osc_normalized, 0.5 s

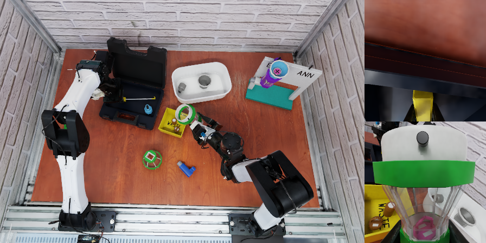R 365 -80 114, 74 65 -15, 64 -62 45, 44. L 488 238 26, 3 -18 -98, 100 4 2, 15. Camera 67 -30 911, 34 0 -94, 2 -100 1

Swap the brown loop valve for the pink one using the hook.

[0.000, 0.000, 0.000, 0.000, 0.000, 0.000, 1.00, 0.004, -0.004, 0.002, 0.003, 0.001, -0.002, 1.00]
